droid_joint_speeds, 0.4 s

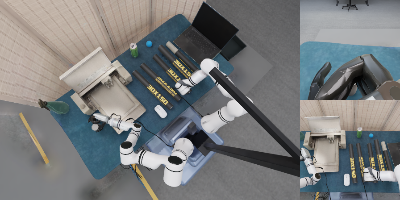R joints 71 -92 18 -88 68 100 -3, 306 -317 65, 52 15 -84, 4 -99 -15, 48, tips -27 92 121, -37 132 138, -36 83 85, -46 84 66, -63 80 59. L joints -50 -94 -12 -72 13 86 115, 471 465 161, -5 86 -50, 100 5 0, 79, tips 9 80 131, 20 147 144, 23 80 81, 36 84 68, 53 80 60. Camera 188 199 1258, 15 -13 -98, -65 -76 0

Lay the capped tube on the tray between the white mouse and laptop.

[-0.03, -0.14, -0.04, 0.21, -0.04, -0.08, -0.04, 0.76, 0.000, 0.000, 0.000, 0.000, 0.000, 0.000, 0.000, 0.000, 0.000, 0.000, 0.000, 0.000, 0.000, 0.000, 0.000, 0.00, 0.00, 0.00, 0.00, 0.00, 0.00, 0.00, 0.11, 0.000, 0.000, 0.000, 0.000, 0.000, 0.000, 0.000, 0.000, 0.000, 0.000, 0.000, 0.000, 0.000, 0.000, 0.000]
